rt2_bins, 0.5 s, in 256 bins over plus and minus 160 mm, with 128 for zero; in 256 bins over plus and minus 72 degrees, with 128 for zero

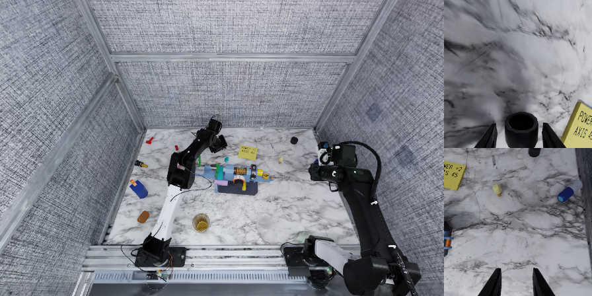R 284 -334 216, 60 -1 -80, -2 -100 1, 30. L 569 51 25, 38 -37 -85, 25 -84 48, 44. Camera -132 55 878, 63 0 -78, 0 -100 0

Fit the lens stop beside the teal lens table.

0 128 128 128 128 128 128 175 129 127 127 128 129 128 213
